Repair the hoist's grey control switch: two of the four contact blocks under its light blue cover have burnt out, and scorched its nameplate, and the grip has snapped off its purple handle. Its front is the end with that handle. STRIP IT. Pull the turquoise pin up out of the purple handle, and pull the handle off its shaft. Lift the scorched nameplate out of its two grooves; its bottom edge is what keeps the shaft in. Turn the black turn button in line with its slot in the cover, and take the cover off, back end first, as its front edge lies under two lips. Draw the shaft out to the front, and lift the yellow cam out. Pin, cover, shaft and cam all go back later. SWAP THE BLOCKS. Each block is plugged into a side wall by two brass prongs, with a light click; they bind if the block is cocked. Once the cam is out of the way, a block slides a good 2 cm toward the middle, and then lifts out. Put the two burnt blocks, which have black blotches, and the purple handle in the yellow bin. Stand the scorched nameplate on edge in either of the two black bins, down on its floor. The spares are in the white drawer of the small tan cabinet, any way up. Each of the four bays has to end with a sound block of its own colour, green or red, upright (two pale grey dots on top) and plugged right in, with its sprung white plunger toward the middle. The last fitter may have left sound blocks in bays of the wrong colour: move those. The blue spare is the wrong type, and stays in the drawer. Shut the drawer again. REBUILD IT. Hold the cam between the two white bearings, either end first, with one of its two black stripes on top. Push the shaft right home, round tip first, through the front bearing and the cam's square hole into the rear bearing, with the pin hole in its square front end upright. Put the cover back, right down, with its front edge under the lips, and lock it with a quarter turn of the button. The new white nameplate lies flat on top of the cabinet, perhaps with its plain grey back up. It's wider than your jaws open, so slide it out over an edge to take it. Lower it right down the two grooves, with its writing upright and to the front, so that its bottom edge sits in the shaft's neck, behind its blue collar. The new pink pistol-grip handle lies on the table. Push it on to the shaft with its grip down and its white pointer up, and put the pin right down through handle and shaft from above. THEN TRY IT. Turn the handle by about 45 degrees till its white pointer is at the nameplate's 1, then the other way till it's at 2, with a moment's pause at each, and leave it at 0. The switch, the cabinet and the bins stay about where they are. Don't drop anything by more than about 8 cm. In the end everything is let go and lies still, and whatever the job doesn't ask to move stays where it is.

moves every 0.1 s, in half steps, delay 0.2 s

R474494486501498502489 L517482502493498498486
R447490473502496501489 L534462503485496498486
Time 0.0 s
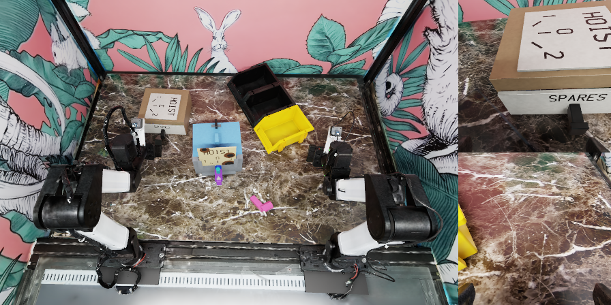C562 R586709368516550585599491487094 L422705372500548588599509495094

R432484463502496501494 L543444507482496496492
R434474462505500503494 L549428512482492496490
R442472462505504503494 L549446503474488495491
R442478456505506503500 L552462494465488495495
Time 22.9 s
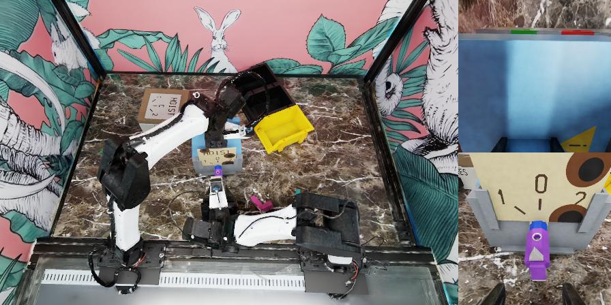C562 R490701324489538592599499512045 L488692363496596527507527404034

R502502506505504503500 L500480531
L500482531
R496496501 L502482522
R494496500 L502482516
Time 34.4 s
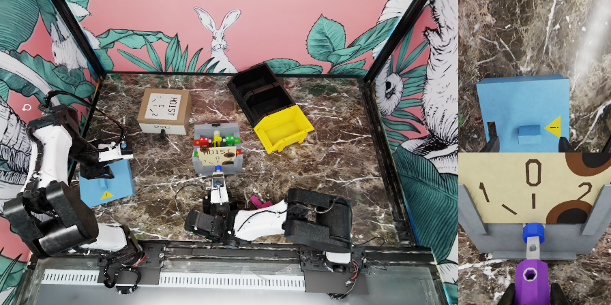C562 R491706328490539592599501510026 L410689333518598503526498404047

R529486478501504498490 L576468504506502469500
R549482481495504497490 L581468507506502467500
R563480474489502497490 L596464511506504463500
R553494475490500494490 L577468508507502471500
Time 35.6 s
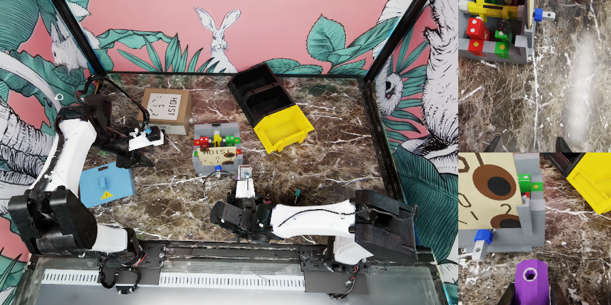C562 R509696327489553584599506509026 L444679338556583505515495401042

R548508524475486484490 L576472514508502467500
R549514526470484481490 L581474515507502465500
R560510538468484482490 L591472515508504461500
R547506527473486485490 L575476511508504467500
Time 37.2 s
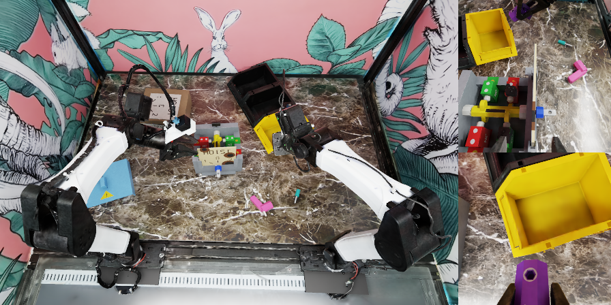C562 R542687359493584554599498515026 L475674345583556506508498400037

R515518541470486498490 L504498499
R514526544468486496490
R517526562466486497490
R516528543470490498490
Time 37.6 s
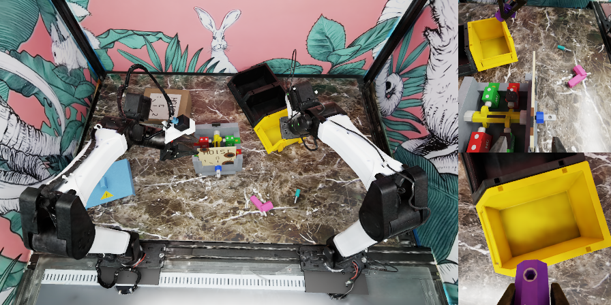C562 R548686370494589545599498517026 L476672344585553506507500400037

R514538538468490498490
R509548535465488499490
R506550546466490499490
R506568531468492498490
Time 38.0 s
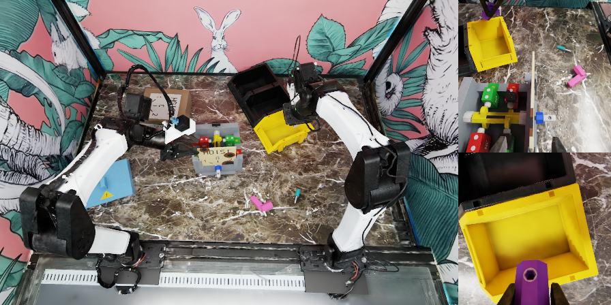C562 R552688382495594534598498520026 L476672344585553506507500400037

R503578510468492498490
R494578493473494501490
R492576492480494503490
R492568492486496504490
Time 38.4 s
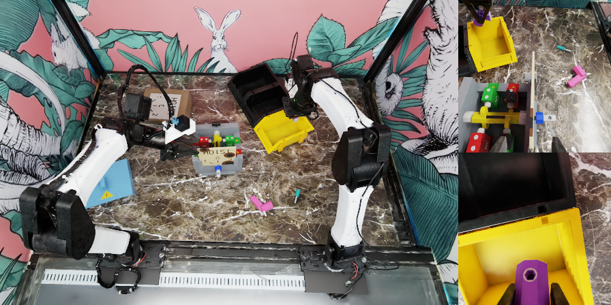C562 R554695389497597525598498522026 L476672344585553506507500400037

R492568494490498503490
R493560496490498503490
R493560496490498503490
R493558498490498503490
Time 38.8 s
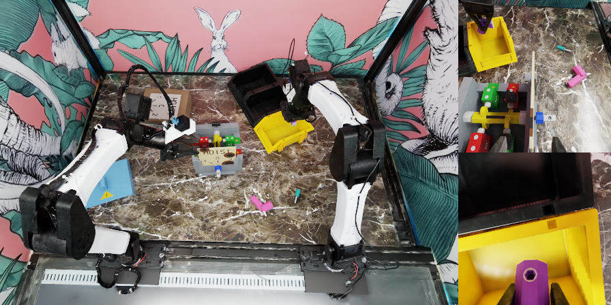C562 R553701388496597522597498523026 L476672344585553506507500400037

R495562495490498503490
R494556493488498503490
R494556491488498503490
R494554491490498503490
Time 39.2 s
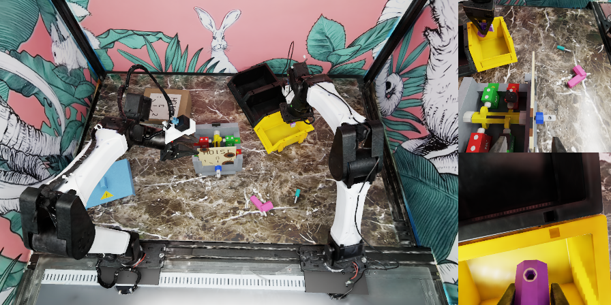C562 R553704389496597523597498523026 L476672344585553506507500400037

R494558491490498503490
R494560491488498503490
R494552493488498503490
R494546491488498503490
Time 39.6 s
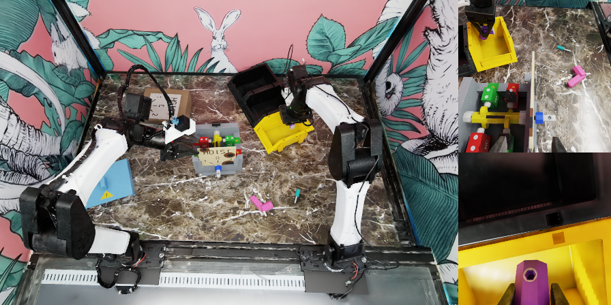C562 R553706389496597523597498523026 L476672344585553506507500400037

R495542489488500503514
R495538489490500503511
R495538489490500503509
R495538489488500503500
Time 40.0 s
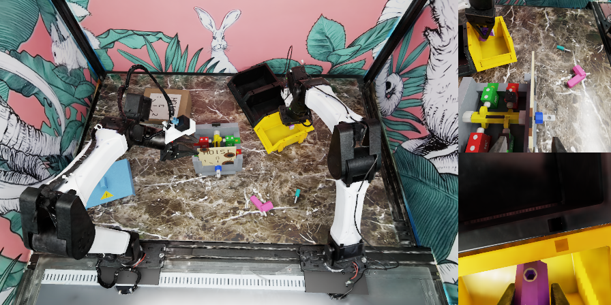C562 R553708390496597523597498523031 L476672344585553506507500400037

R497536488490500503500
R497526490492500502500
R498510494
hold
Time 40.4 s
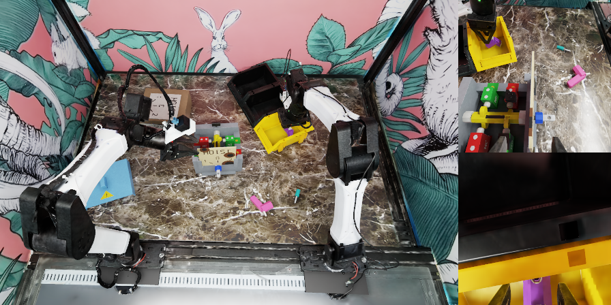C562 R553712389495598519597500524036 L476672344585553506507500400037

hold
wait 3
R499468498 L516506504
R501442496 L529512507502500499500
R501438496 L527512509
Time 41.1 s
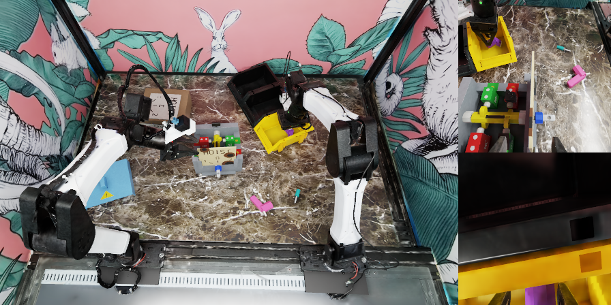C562 R552713388495598518597501524036 L476672344585553506507499400037

R501426496 L521508515
R502426491 L515504519504494499500
R501420489 L513506517504496499500
R502424491 L512506513
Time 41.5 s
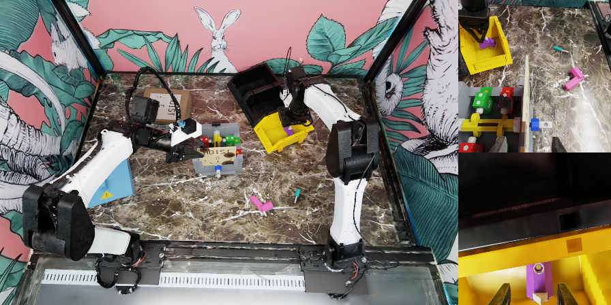C562 R552708388495598517597501524036 L480674343585553504506499400037

R502436491 L514506515
R502448491 L518510514
R500454494 L516510512
R501456496 L514510515
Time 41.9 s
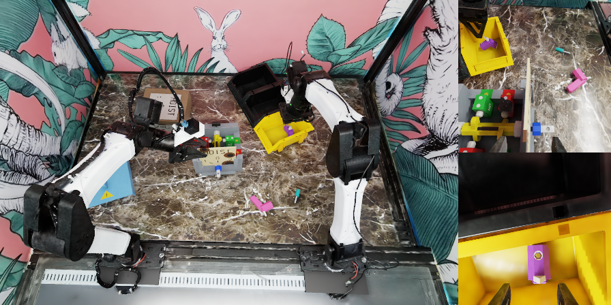C562 R552703388495599516597501524036 L482675343585553505506499400037

R499456498506500500500 L515510517
R500460500506500500500 L517510516
R499472502 L516512512
R500490500 L513512511502498499500
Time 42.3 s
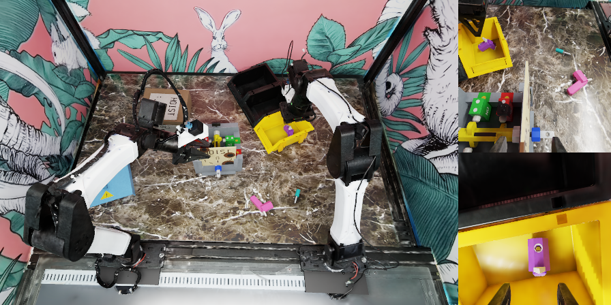C562 R553700387495599516597501524036 L484676343585553505506499400037

R501504498 L509508512
R501508498 L506504513
R500508500 L504502515
R500508500 L504504514
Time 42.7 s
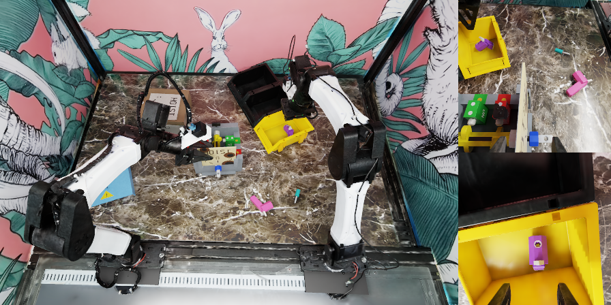C562 R553697387495598518597501524036 L486678343585553505506499400037

R500508500 L504502514
R500508500 L504502514
R500508500 L503502510502500499464
R500508500 L502500508502500499464
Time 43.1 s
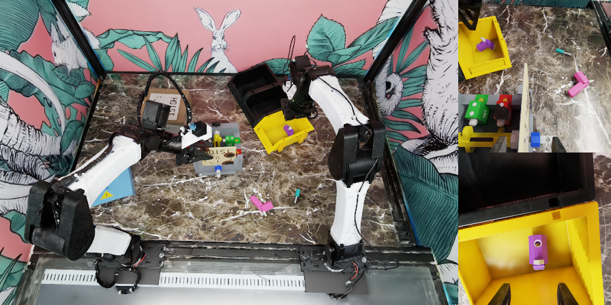C562 R553697387495598518597501524036 L486678344585553505507499400037

R500508500 L501498504502500499486
R500508500 L501496502
R501506502 L501496502
R500506500 L501496502
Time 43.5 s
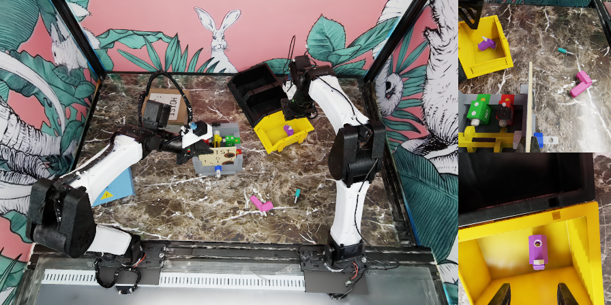C562 R553697387495598518597501524036 L486678345584553505507499400003

R500506500 L501496502
R498506501
R500506500 L501496502
R500506500
R500506500
R500506500
R500506500
R500506500
R500506500
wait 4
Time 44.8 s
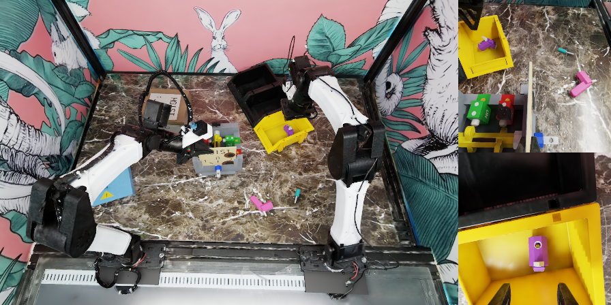C562 R553698387495598518597501524036 L486678345584553505507499400003

hold
R525488487500506500500 L500484500
R549474476500512500500 L500468500
R568460467502516499500 L499458498
R578432466509520502500 L499454498
R578414466511520501500 L499450496
R572416466511518501500 L499448496
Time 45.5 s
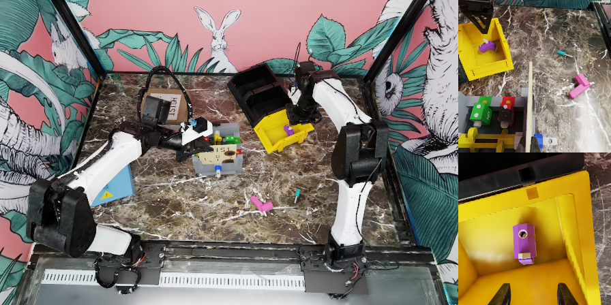C562 R559700383496599513598501518036 L486675345584554505507498400003

R572426460506518500500 L498436494
R574438451502518499500 L498424494506500498498
R571440448500516500500 L498416494506498498498
R547450460502510499500 L518428512508494498498
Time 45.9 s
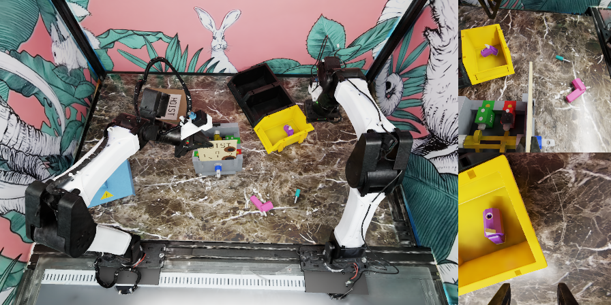C562 R571691380498598518600501508036 L487668345584554504507497400003

R523460471 L536450527504490501499
R505472480 L550472540501488502498
R500476484 L556490561501484504498
R500476485 L555504574503480503498
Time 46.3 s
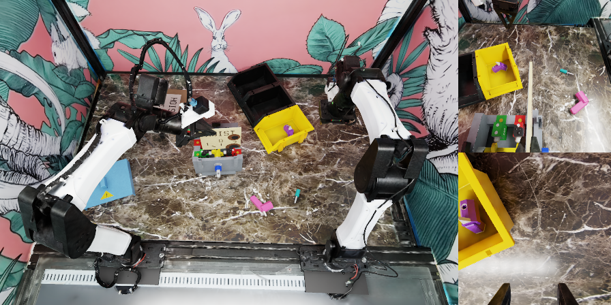C562 R580687376499598518600501500036 L491656348585552508507503400003

R500476485 L558506577505478503498
R499476488 L541502559506482500498
R500482492 L542496563508482500498
R499490496 L546494568510482499498
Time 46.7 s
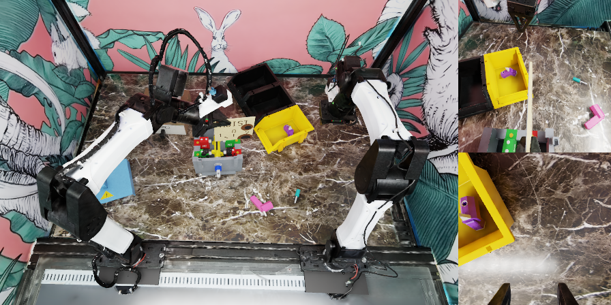C562 R580686375499598519600501500036 L501657358583554513514502401003

L559494579510482499498
L545500560508484500498
L543502559508484500498
R501502504 L545500565510482499498
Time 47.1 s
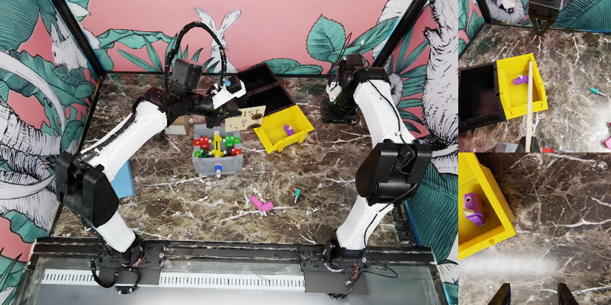C562 R580684374499598519600501501036 L508658366582554518518504402003

L558494577514480498498
R501502504 L544496561512484499498
L542502561510484499498
L545500566510482499498
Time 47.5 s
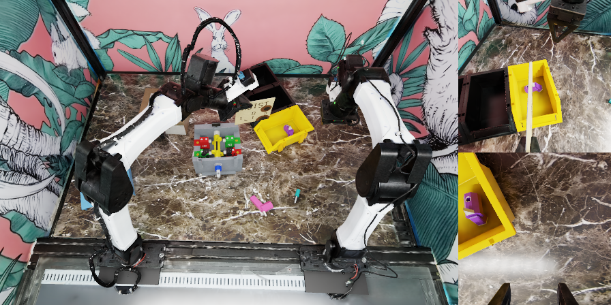C562 R580684374499598519600501501036 L516659374580554523524507403003

L556498578512480497498
L545500558510484497498
L542506557510484499498
L544502563510482499498
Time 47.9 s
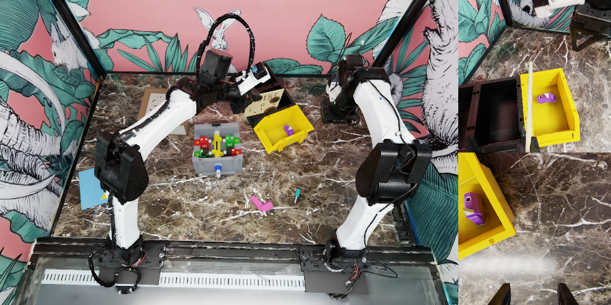C562 R580684374499598519600501501036 L523661383579554529529509405003

L551500571512482499498
L540506555508484500498
L531520544504484501498
L520522536504486501498
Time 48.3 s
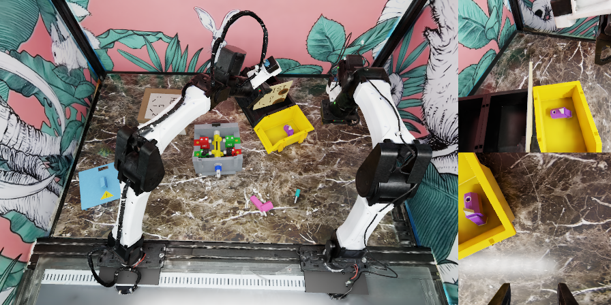C562 R580684374499598519600501501036 L531662391577553536534513407003

L520518534504486501498
L519516530506488498498
L516510529506488498498
L515504525508490498498
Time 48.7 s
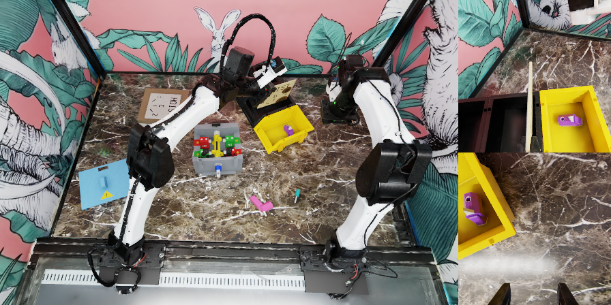C562 R580684374499598519600501501036 L535667395575554539538514408003

L515498525510490497498
L515496525509492495498
L515498525509492495498
L515496525509492495498
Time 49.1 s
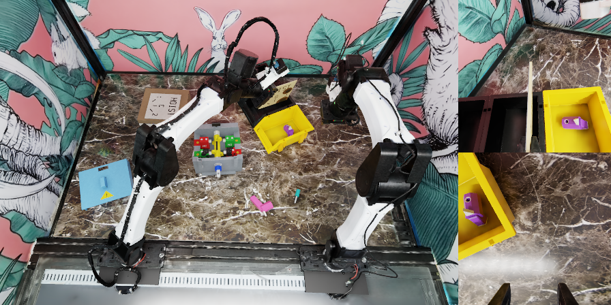C562 R580684374499598519600501501036 L536670397573555541540514409003

L510494520507492496498
L509490516507494496498
L506486513507494496498
L506486513507494496498
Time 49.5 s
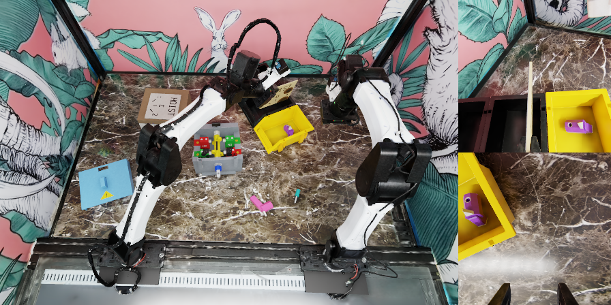C562 R580685374499598519600501501036 L537671399572555542541515410003

L506490513507494496498
L505490511507496496498
L507490511505496496498
L504494507
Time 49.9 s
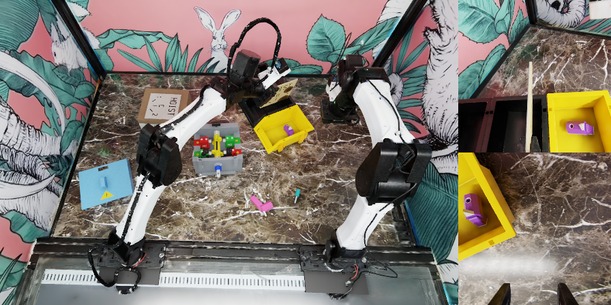C562 R580684374499598519600501501036 L538670400572554543542516411003

L502498506
hold
hold
hold
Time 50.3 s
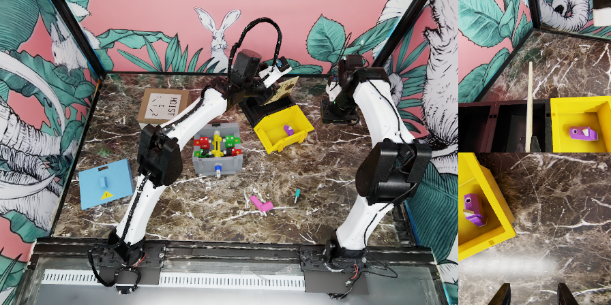C562 R580684374499598519600501501036 L538669401572552545543517411003

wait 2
L497528497500502500498
L494554493500506500498
L492582492
L494570491
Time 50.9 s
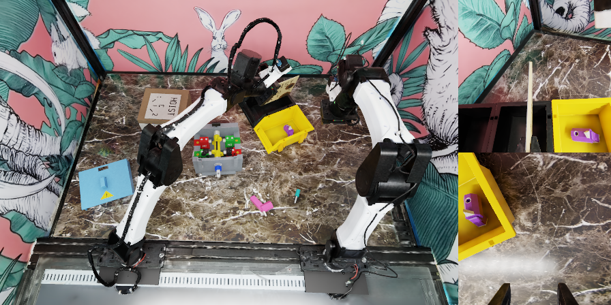C562 R580684374499598519600501501036 L538672401572552545543517412003

L499524498507504496498
L503504503511504493498
L503506503511504493498
L499524498507504496498
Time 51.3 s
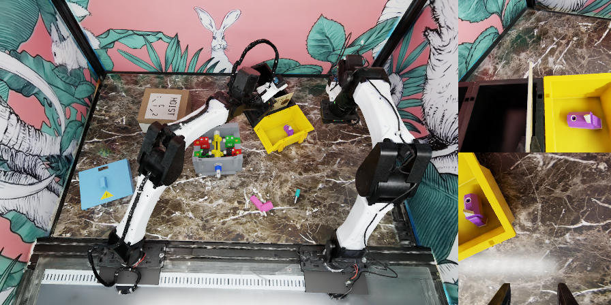C562 R580684374499598519600501501036 L538686400572554543543515411003

L497526497
L497522497
L498518499
L497524497
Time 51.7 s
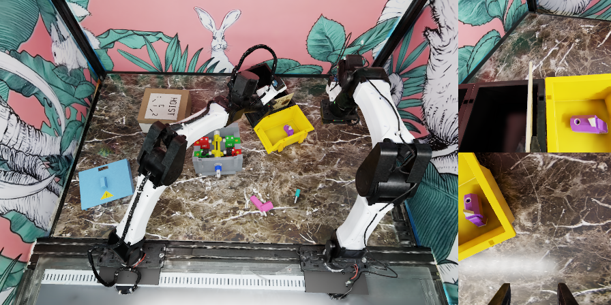C562 R580684374499598519600501501036 L538689400573552545543516411003

L496528495
L496532495499504502498
L495536495497504505498
L495536495497504505498
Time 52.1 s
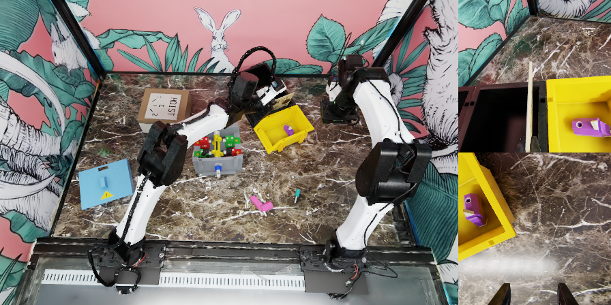C562 R580684374499598519600501501036 L539689400573550546543517411003

L494532493497504505498
L494526493499504502498
L494522493499504502522
L494520493499504502522
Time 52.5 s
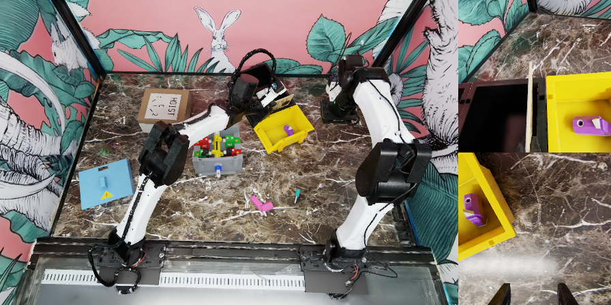C562 R580684374499598519600501501036 L539692400573551545543517411003

L494518493499504502516
L494520493497504505500
L494520493497504505500
L495512495
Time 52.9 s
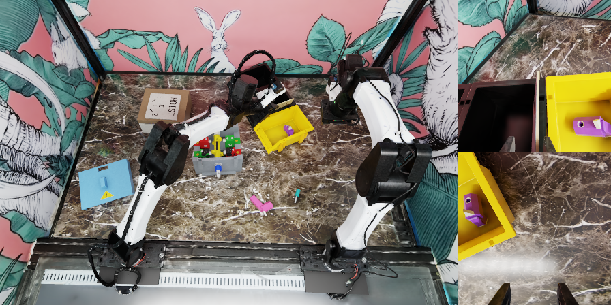C562 R580684374499598519600501501036 L539692400574550545543517411023

L493512496
L493510498
L496506499
hold
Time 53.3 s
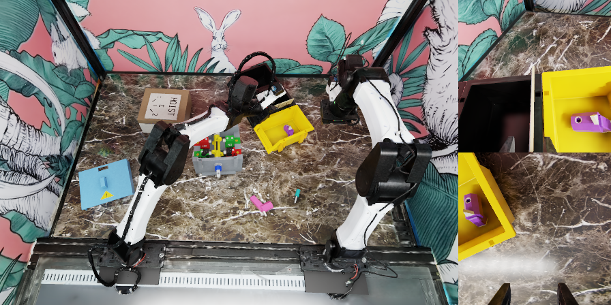C562 R580684374499598519600501501036 L538694399574551544541517410024

hold
hold
hold
hold
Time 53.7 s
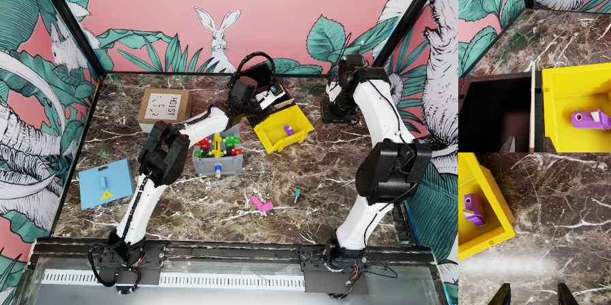C562 R580684374499598519600501501036 L538694399573552544541517410024

hold
hold
R479502477504500501500 L488486495
R461506455511500501500 L478474487
R444508432515500502500 L466464480
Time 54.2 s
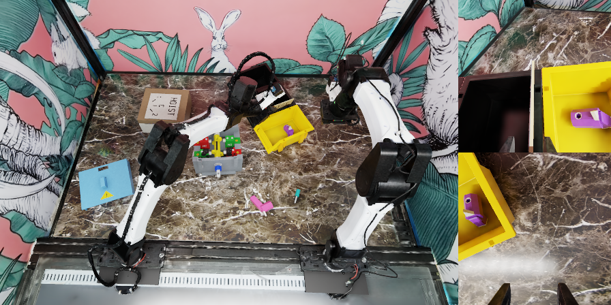C562 R580684374499598519600501501036 L538695399573553543541517410024

R454492446517500502500 L471442485505500496500
R454486461523502502500 L468418488507498494500
R453494463525504501500 L466414489507496494500
R442508445521504501500 L460416484505494495500
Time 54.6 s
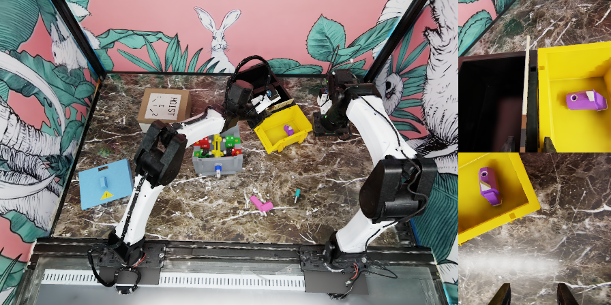C562 R572686365498597523600501504036 L534697397572556542541515410024

R452502459517504502500 L468426488505494495500
R452496468521506502500 L455430496503488495500
R450500468521508502500 L440436500499480496500
R441506452521508502500 L422438503495474497500
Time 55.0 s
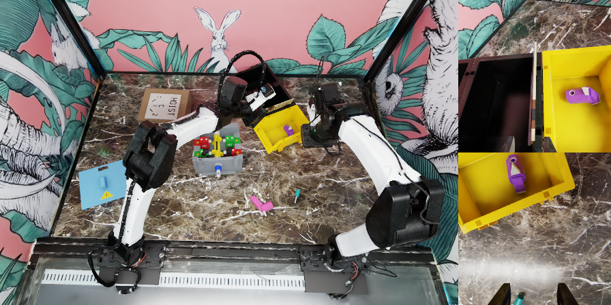C562 R563687357497595530600501507036 L529691395571555543543515411024

R453502463518506504500 L433438506498476494500
R454500469519510503504 L431440506498474494500
R450504470521510502500 L426450502497472497500
R439508459523508502500 L415456498495470497500
